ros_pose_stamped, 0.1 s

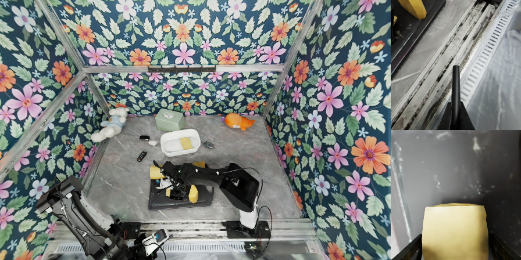R 172 46 36, 1 28 -96, 100 -4 0, 79. L -58 85 92, 32 -57 -76, -87 -50 1, 9. Camera -112 -63 889, 63 0 -78, -1 -100 -1
right_pose: {position: {x: 0.1724, y: 0.0461, z: 0.0358}, orientation: {x: -0.714, y: -0.686, z: -0.100, w: 0.097}}
right_gripper: {position: 0.0790}
left_pose: {position: {x: -0.0584, y: 0.0850, z: 0.0919}, orientation: {x: 0.812, y: -0.467, z: 0.301, w: 0.178}}
left_gripper: {position: 0.0092}

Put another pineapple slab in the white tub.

right_gripper: {position: 0.0736}
left_pose: {position: {x: -0.0583, y: 0.0850, z: 0.0918}, orientation: {x: 0.812, y: -0.467, z: 0.301, w: 0.178}}
left_gripper: {position: 0.0005}
